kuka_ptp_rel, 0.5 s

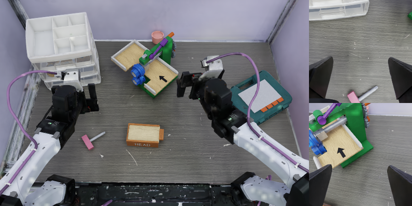R joints 33 66 46 7 19 13, 350 -131 250, 95 24 -22, 21 -97 -15, 88. L joints -14 58 37 -8 -14 -9, 323 261 171, 87 2 -49, 4 -100 3, 88. Camera -153 4 980, 49 -1 -87, -1 -100 0

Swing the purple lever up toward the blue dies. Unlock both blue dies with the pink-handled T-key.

R: PTP_REL {A1 -4.85, A2 9.21, A3 14.46, A4 -12.39, A5 -8.14, A6 11.54}
R: GRIP(38.1)
L: PTP_REL {A1 10.07, A2 -8.81, A3 -9.04, A4 1.13, A5 20.45, A6 12.32}
L: GRIP(82.3)
